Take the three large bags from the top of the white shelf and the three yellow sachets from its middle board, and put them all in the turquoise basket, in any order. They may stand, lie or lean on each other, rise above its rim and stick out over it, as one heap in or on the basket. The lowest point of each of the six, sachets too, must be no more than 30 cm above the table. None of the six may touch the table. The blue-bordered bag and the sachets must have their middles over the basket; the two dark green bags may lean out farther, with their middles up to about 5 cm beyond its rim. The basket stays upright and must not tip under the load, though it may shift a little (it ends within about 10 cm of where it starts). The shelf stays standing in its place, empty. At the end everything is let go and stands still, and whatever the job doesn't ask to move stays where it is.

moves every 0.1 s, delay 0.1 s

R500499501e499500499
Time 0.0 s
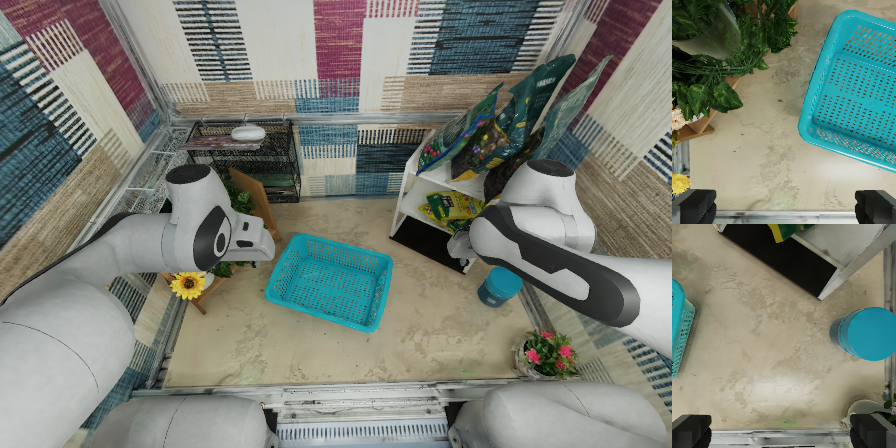C552 R589654339498600496600502500078e592565227 L439651336499600500600501502079e441565221

R500495504503500498500e496501497
R500489508506500495500e490503493
R500484511509500491500e484505489
R499480513511500489500e479507487
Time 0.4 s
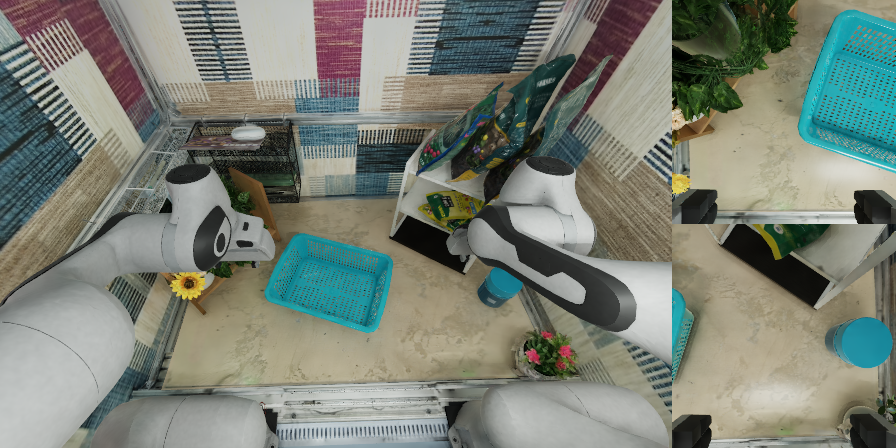C552 R589650342504600503600496500078e589566225 L439651336499600500600501502078e441565221

R498476516513499487500e474509486
R497473516514499485500e469511485
R495471517515499483500e464514485
R492470518516499481500e460516487
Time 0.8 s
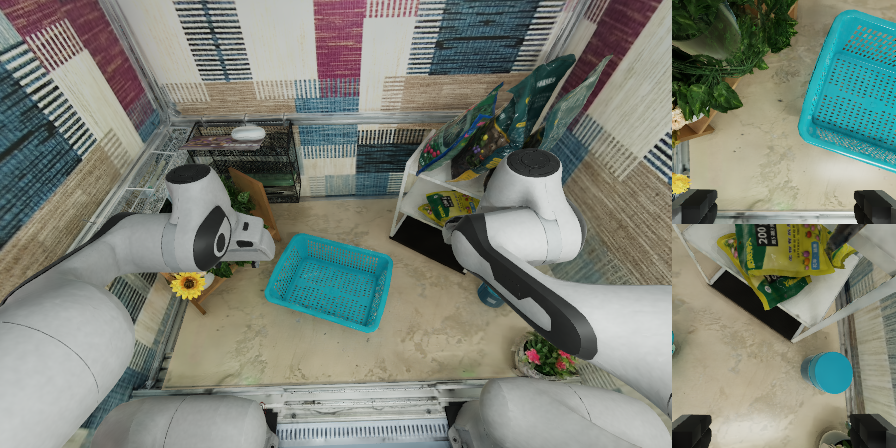C552 R588639349524594524597475499078e578571219 L439651336499600500600501502078e441565221

R489471518517498479500e456519489
R485474518516498478500e452523491
R482480517515497477500e450526495
R479486518513496476500e448529500
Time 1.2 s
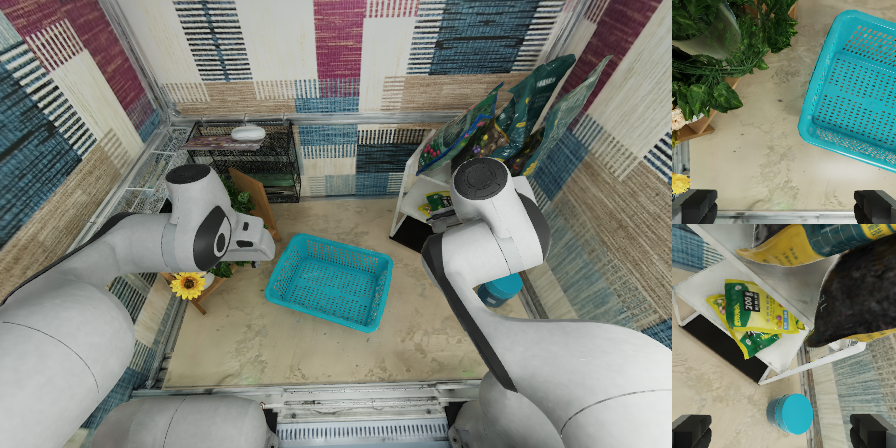C552 R581628356549574546585448494078e560579215 L439651336499600500600501502078e441565221

R478495519512496475500e448532505
R478504520509496475500e448534510
R479515521506495476500e450536515
R482524521504494477500e454537518
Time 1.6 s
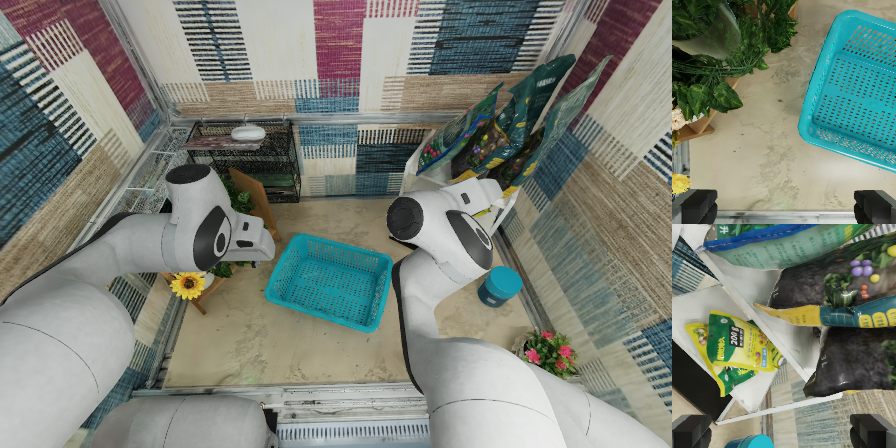C552 R572629364567547558562422492078e540593218 L439651336499600500600501502078e441565221

R486534520502494478500e458538520
R492542519499495480500e463538523
R497547517496495482500e467537525
R502550515495496484500e472535525
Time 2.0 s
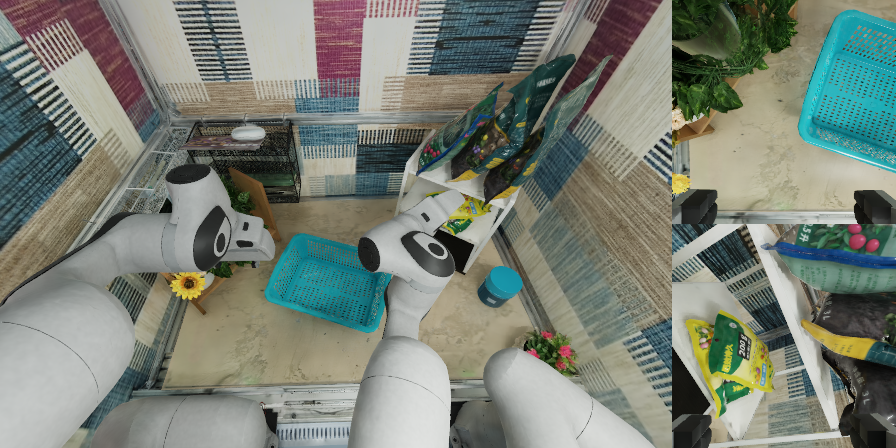C552 R568645371573527563536407498078e525607226 L439651336499600500600501502078e441565221

R507551511494496486500e477532524
R510549508494497488500e482528522
R511543506494498491500e486524519
R510536503494499493500e490519516
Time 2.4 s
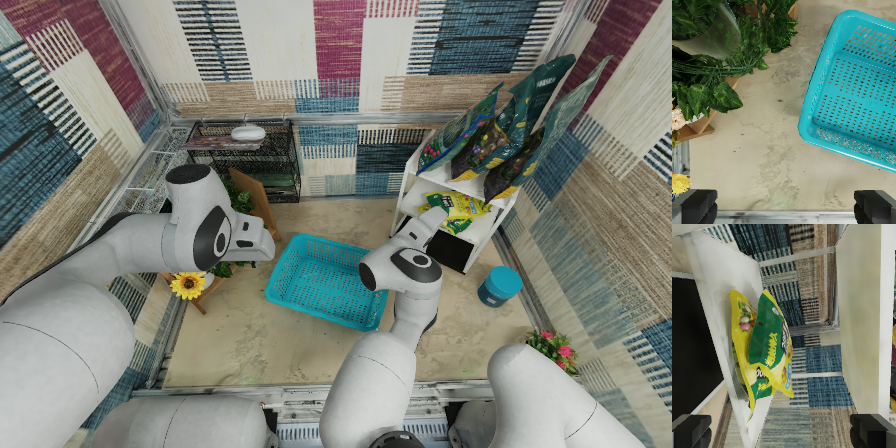C552 R572666374574520564519402508078e517619234 L439651336499600500600501502078e441565221

R508526502496499495500e493514511
R504515501498499498500e497508506
R501505501e499503502
hold
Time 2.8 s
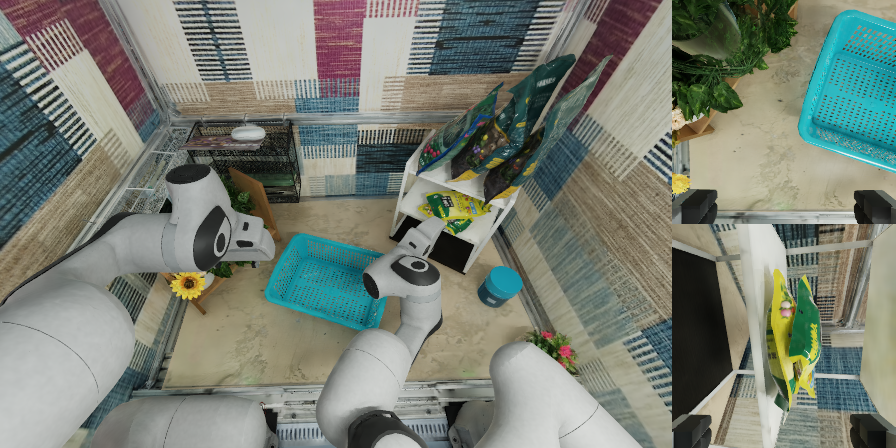C552 R575673374574519564514402512078e514624238 L439651336499600500600501502078e441565221

hold
hold
hold
R509502508500500499495
R520505515501501499495
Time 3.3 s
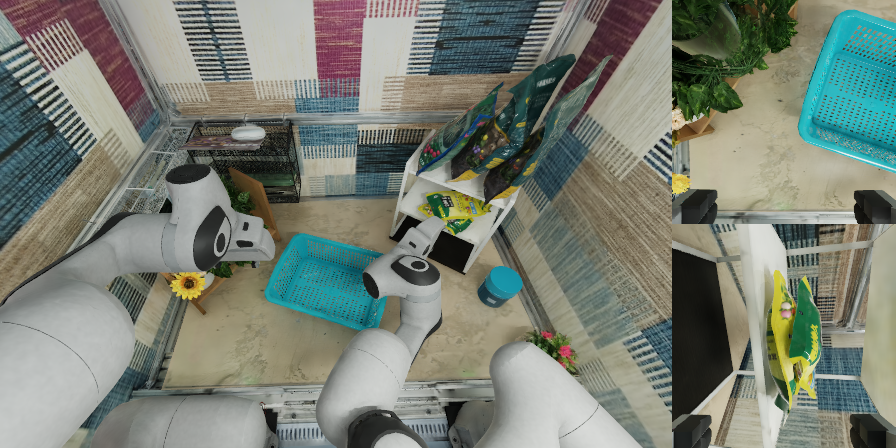C552 R575673375574519564514402512074e514625240 L439651336499600500600501502078e441565221

R525506520501501499490
R522506520501500500490
R516503516500500500495
R516503514500500500490
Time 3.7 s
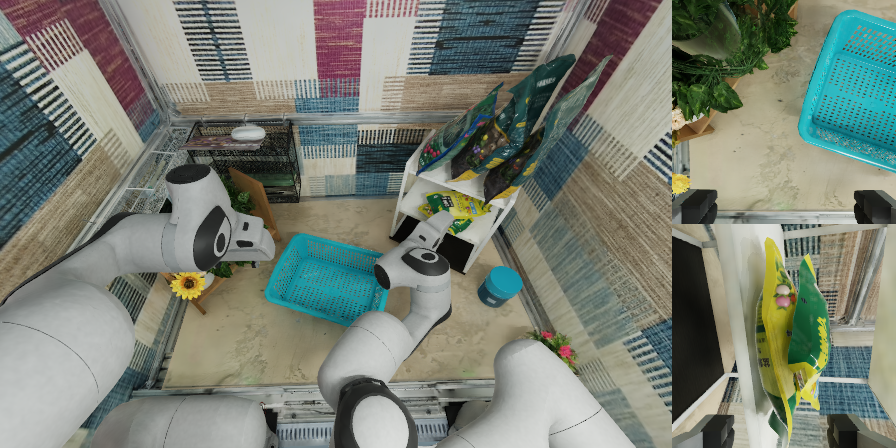C552 R585674382575517563513402511061e511630250 L439651336499600500600501502078e441565221

R510502509500500500490
R503501504500499500490
R498501499500500500490
R498501498500500500490
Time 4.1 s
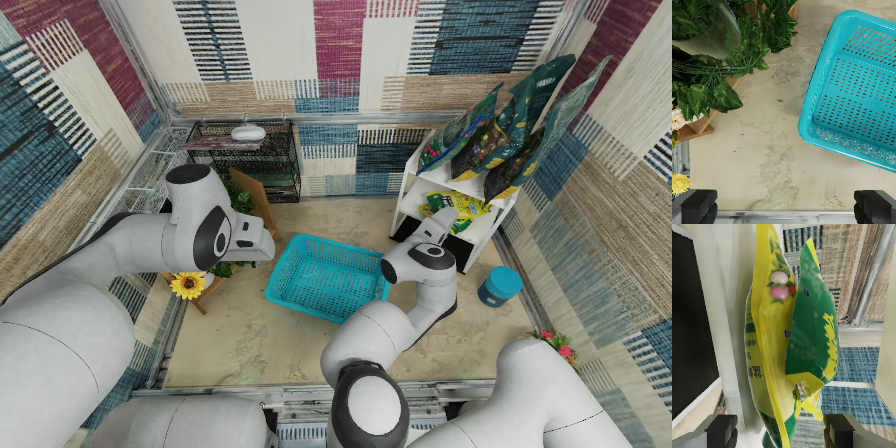C552 R587675385575518564513402512033e510632255 L439651336499600500600501502078e441565221

R501501499500500500490
R500500500500500500490
R500500500500500500490
R500500500500500500493
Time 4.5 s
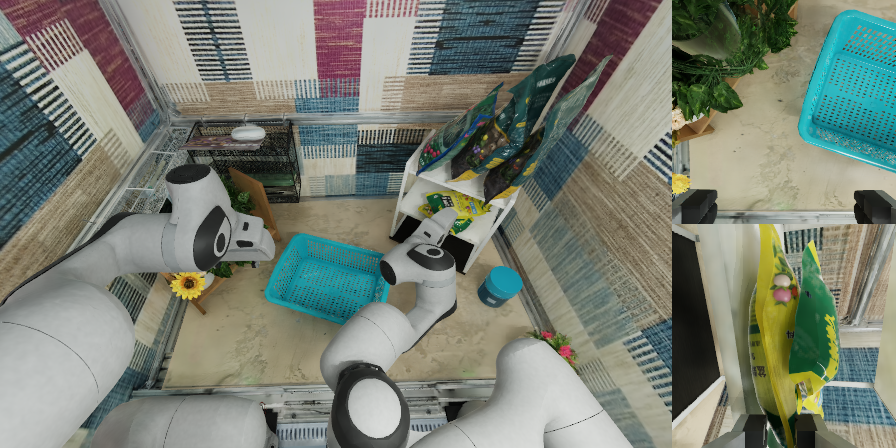C552 R587675384575518564513402512017e510632254 L439651336499600500600501502078e441565221

R500500500500500500492
R500500500500500500495
R500499500500500500494
R500499500500500500495
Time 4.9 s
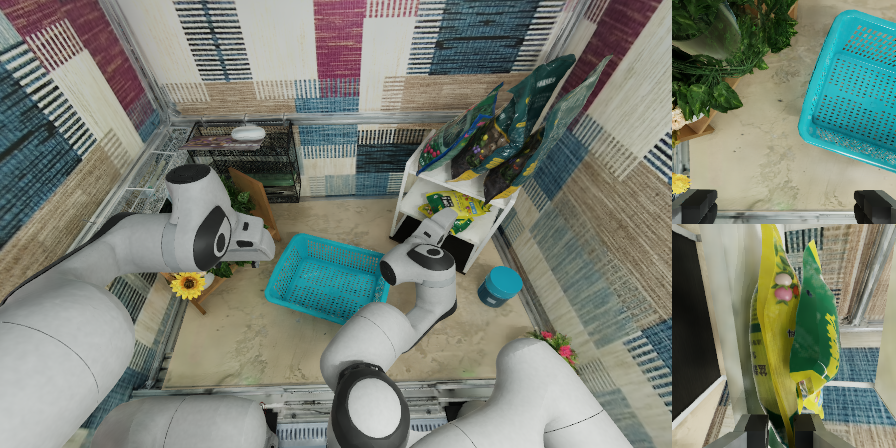C552 R587675384575518564513402512013e511632254 L439651336499600500600501502078e441565221

R500499500500500500495
R495499493500500500505
R490498486
R486498479
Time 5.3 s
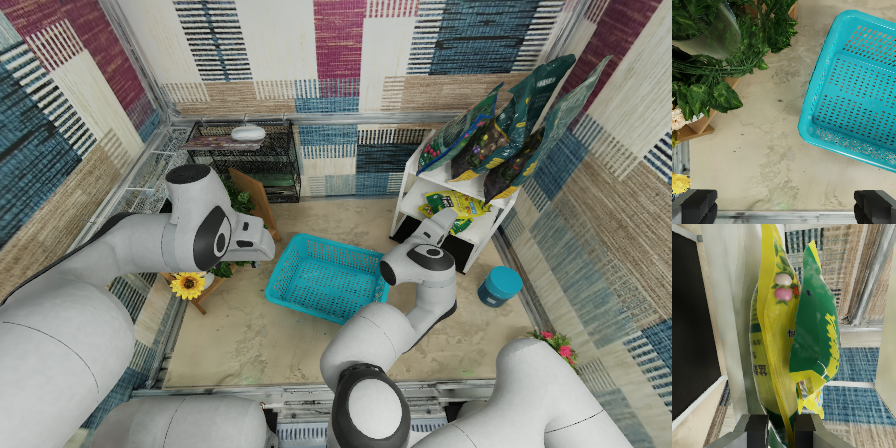C552 R586675383575518564514402512013e511631251 L439651336499600500600501502078e441565221

R486497478
R494498488501501500534
R500498497501501500534
R502500502500500500524
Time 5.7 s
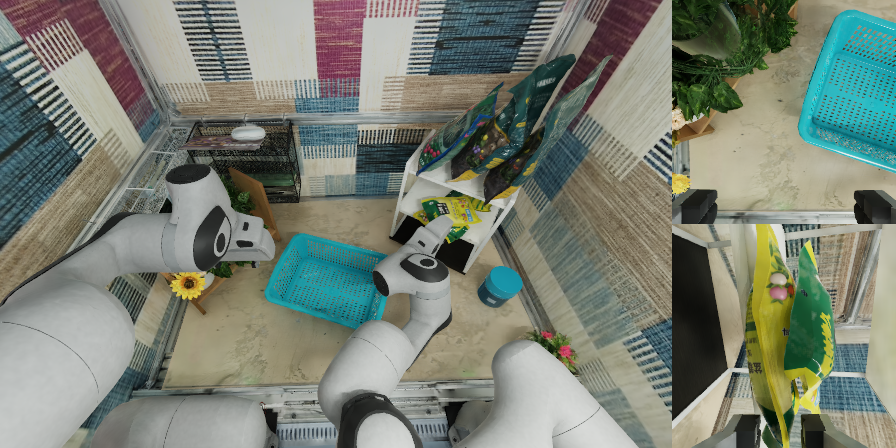C552 R582674377575517563514401511044e512628243 L439651336499600500600501502078e441565221

R500502501
R499502500
hold
hold
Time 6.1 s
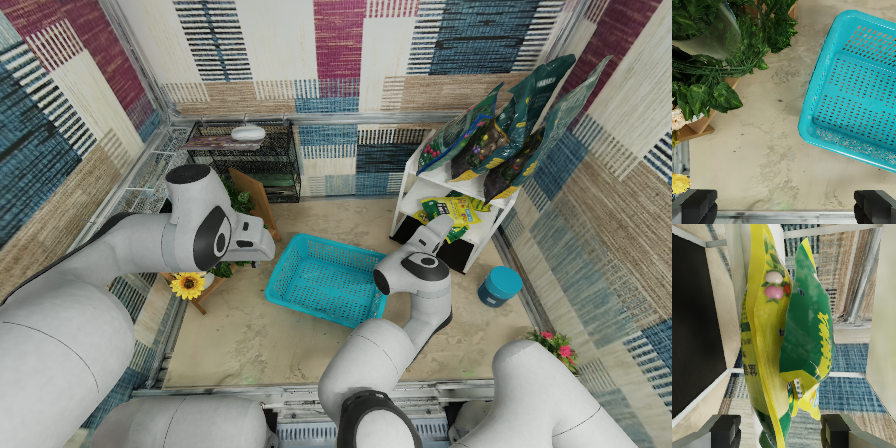C552 R582674377575517564513402511045e512628244 L439651336499600500600501502078e441565221

hold
hold
R495499506501500498528
R491497512502500497528
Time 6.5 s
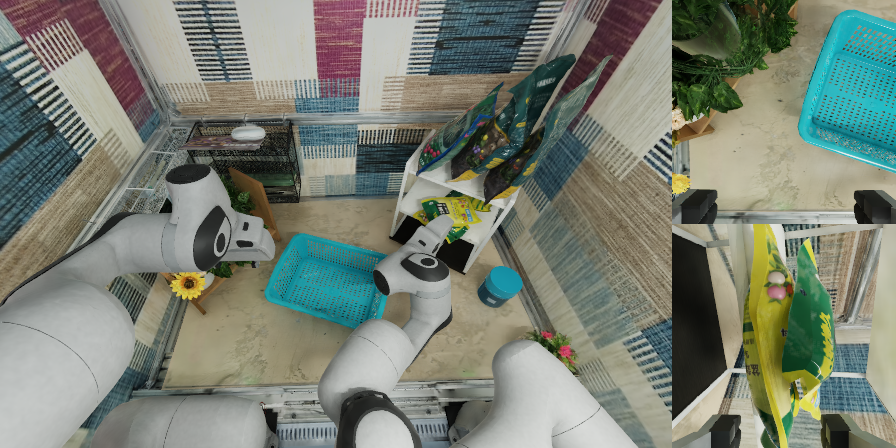C552 R582674378575517564513401511057e512629244 L439651336499600500600501502078e441565221

R492498511502500498516
R499500511500501500504
R504500511
R501499514500500500500
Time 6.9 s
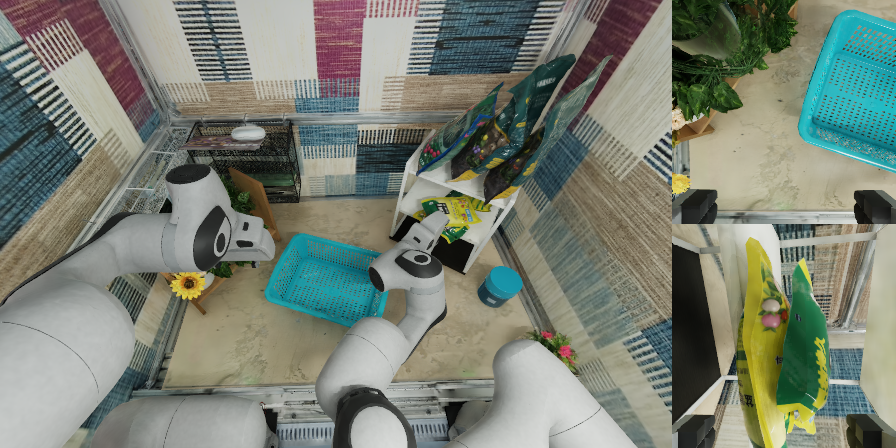C552 R580674382576514564511401509076e511632246 L439651336499600500600501502078e441565221

R500500509
R501500506
R501500505
R502499508
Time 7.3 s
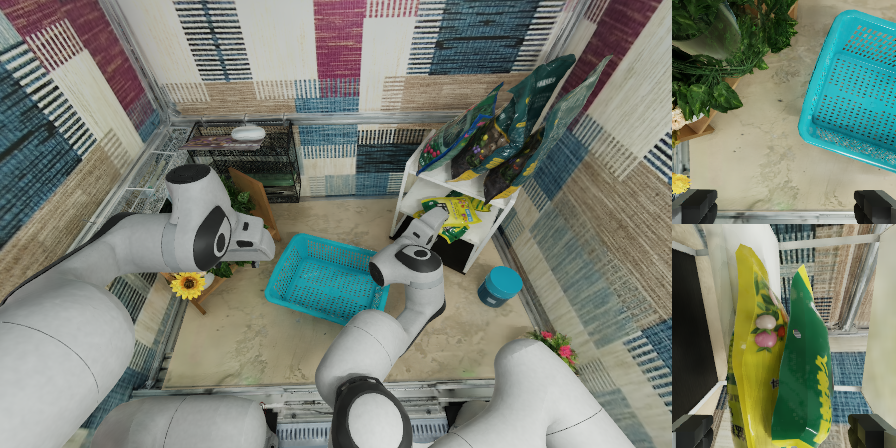C552 R580674385575514564511401509076e511632250 L439651336499600500600501502078e441565221

R502499510e499496513
R502499509e500495512
R501500506
R501500503500500500495
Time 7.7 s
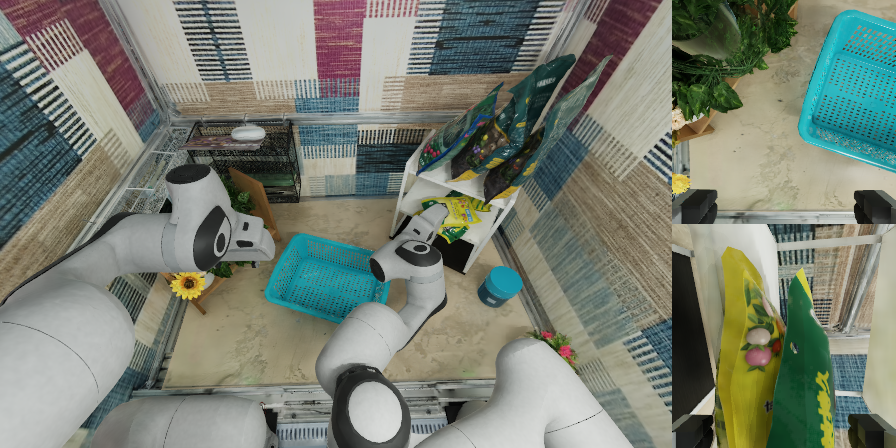C552 R581673388576514564511401509076e511632253 L439651336499600500600501502078e441565221

R500500501500500500495
R500500501500500500490
R500500501500500500490
R500500501500500500490
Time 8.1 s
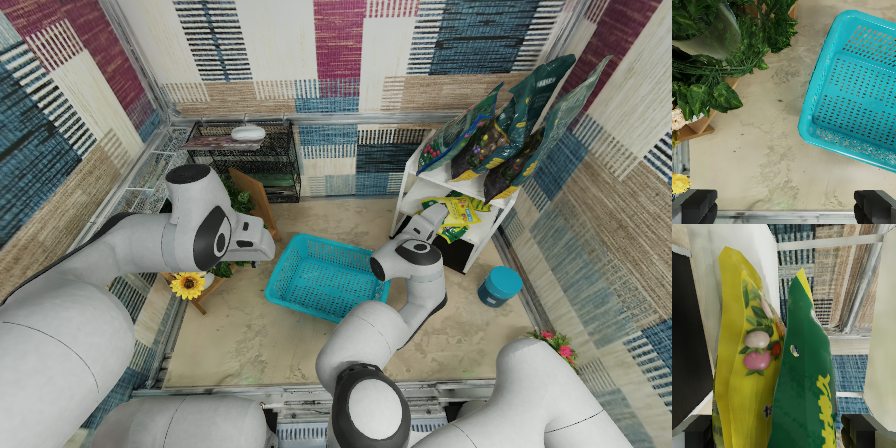C552 R581674388575514564511401509055e511632254 L439651336499600500600501502078e441565221

R500499501500500500490
R500498501500500500495
R500499500500500500490
R500499500500500500490
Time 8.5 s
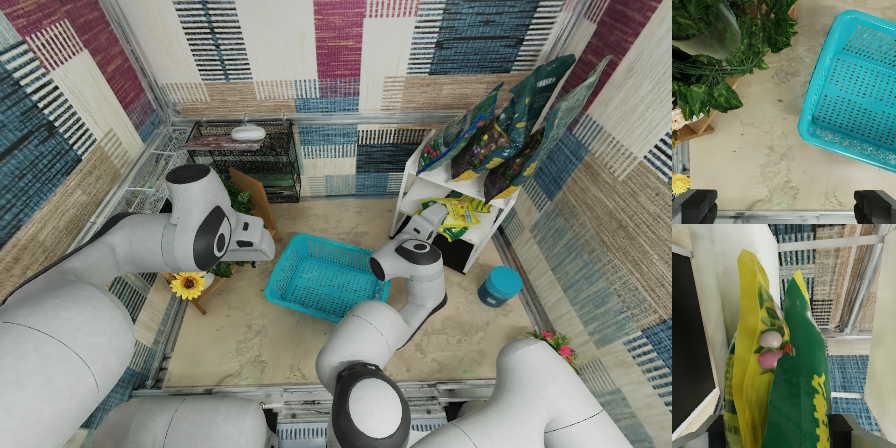C552 R581674388575514564511401509048e511632254 L439651336499600500600501502078e441565221

R500499500500500500495
R500499500500500500490
R500499500500500500495
R500500500500500500495
